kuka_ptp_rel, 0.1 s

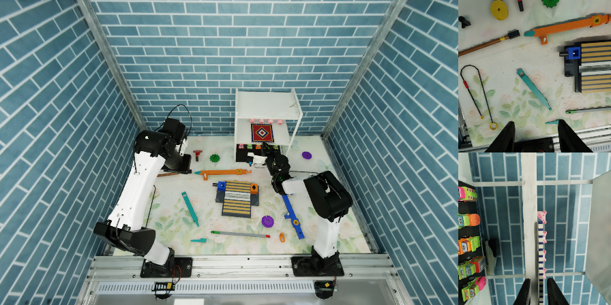R joints 22 113 53 61 10 -91, 510 -128 175, 98 21 1, -1 0 100, 18. L joints -15 89 110 -94 -2 -7, 287 233 292, 30 -5 -95, -14 -99 0, 45. Camera -122 58 892, 63 -1 -78, -1 -100 0

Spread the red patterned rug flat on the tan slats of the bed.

R: PTP_REL {A1 -0.13, A2 0.21, A3 -0.17, A4 0.55, A5 -0.13, A6 0.02}
R: GRIP(14.9)
L: GRIP(45.2)
